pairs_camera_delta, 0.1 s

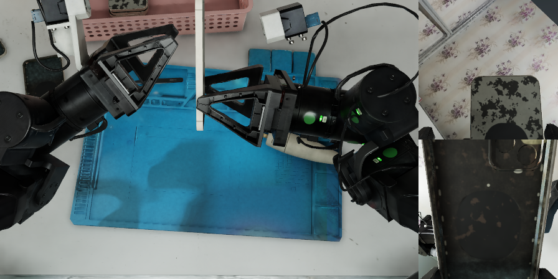R 0 -51 594, -99 -15 -5, 1 -34 94, 70. L -49 -111 586, 82 -55 -15, 7 36 -93, 86. Camera 859, 0 -32 -95

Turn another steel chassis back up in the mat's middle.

R: position x=+0 y=+0 z=+0 grip=-41 | L: position x=+13 y=+10 z=-3 rotation rx=+0.0 ry=+0.8 rz=+2.3 grip=+1
